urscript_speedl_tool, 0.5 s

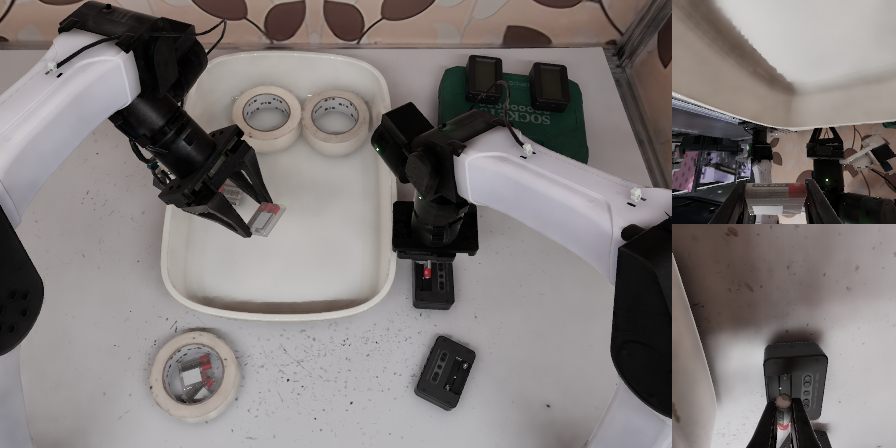R 149 667 310, 10 100 2, 99 -10 -7, 9. L -78 559 310, 62 71 -33, 47 1 88, 41. Camera 729, 3 88 47, 100 -4 0

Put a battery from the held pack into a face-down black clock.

speedl(in_tool([-0.008, 0.003, 0.029, -0.01, -0.01, 0.00]), a=5) # right
rq_move(255) # right
speedl(in_tool([0.000, 0.000, 0.000, 0.00, 0.00, 0.00]), a=5) # left
rq_move(187) # left
